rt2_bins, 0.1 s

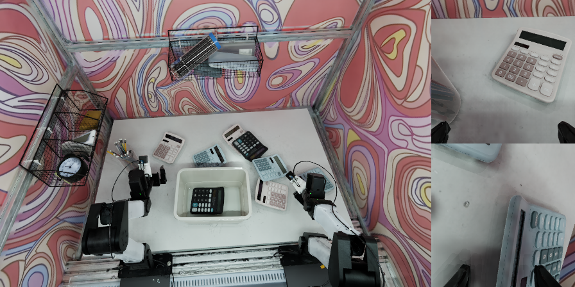R 254 -372 36, 59 -25 -77, 41 -72 56, 53. L 382 304 79, 90 0 -44, -1 -100 -2, 95. Camera -128 24 997, 56 -2 -83, -6 -100 -2

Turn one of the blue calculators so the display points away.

0 128 128 128 128 128 128 111 128 128 128 128 128 128 2
